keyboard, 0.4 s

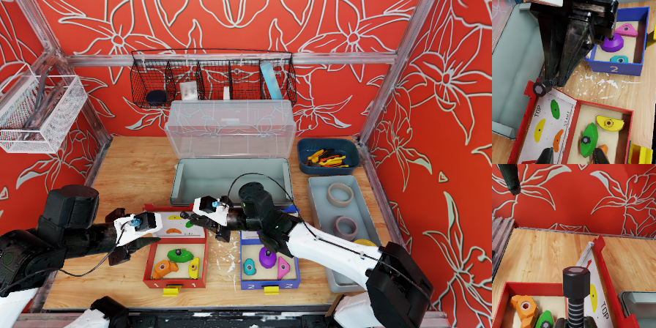R -136 627 343, -96 23 13, 9 -18 98, 9. L -217 569 277, 63 65 41, 26 32 -91, 29. Camera 877, -1 76 64, 100 1 0

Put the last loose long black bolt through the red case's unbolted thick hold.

R> a8 f9 s7 i2 q4 j1 x9
